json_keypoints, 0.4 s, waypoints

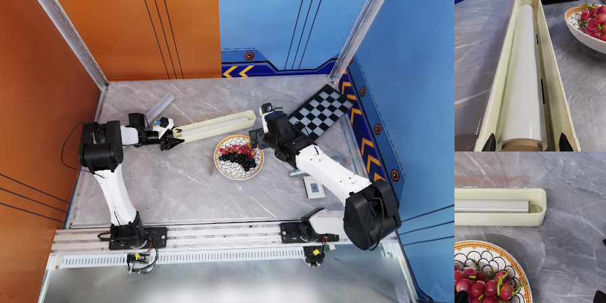R 344 -162 152, 71 18 -68, 25 -97 1, 94. L 416 177 29, 22 -93 -29, -97 -23 0, 51. Camera -130 -19 900, 47 0 -88, -3 -100 -1
{"right": {"points": [258.9, -183.2, 233.0, 330.2, -106.4, 151.3, 358.6, -216.7, 151.9]}, "left": {"points": [389.6, 289.0, 64.4, 381.3, 169.1, 29.3, 450.7, 185.6, 29.0]}}

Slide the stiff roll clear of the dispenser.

{"right": {"points": [276.3, -181.6, 226.8, 342.8, -100.1, 145.4, 378.1, -209.5, 145.8]}, "left": {"points": [397.2, 284.0, 84.0, 392.1, 165.1, 48.0, 455.0, 180.1, 47.7]}}
